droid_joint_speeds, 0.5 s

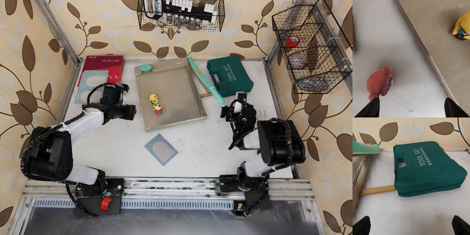R joints -1 87 10 59 -2 1, 348 -299 98, 95 3 -30, 1 -100 -4, 93. L joints -18 83 45 -19 0 0, 337 201 95, 54 -17 -83, -29 -96 1, 71. Camera -185 -30 919, 50 0 -87, -3 -100 -2

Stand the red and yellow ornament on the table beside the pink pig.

[0.00, 0.00, 0.00, 0.00, 0.00, 0.00, 0.00, -0.36, 0.03, 0.17, -0.14, 0.00, -0.01, 0.22]
